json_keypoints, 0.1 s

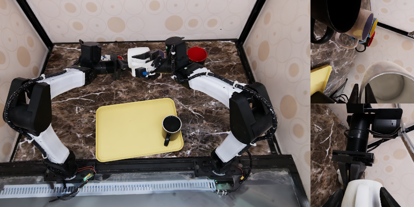R 352 21 247, 34 90 -28, 55 5 83, 54. L 406 49 177, 35 -87 -34, 41 -19 89, 8. Camera -167 -45 821, 51 -1 -86, -3 -100 -1
{"right": {"points": [311.3, -87.0, 280.0, 331.8, 19.1, 216.0, 372.4, 22.6, 277.4]}, "left": {"points": [364.3, 153.9, 217.9, 411.7, 46.5, 189.4, 400.2, 51.9, 164.1]}}

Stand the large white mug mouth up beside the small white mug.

{"right": {"points": [263.8, -123.4, 270.1, 277.7, -35.4, 181.5, 323.9, -18.2, 236.9]}, "left": {"points": [378.3, 183.3, 236.6, 428.7, 81.9, 195.6, 421.1, 87.3, 177.9]}}
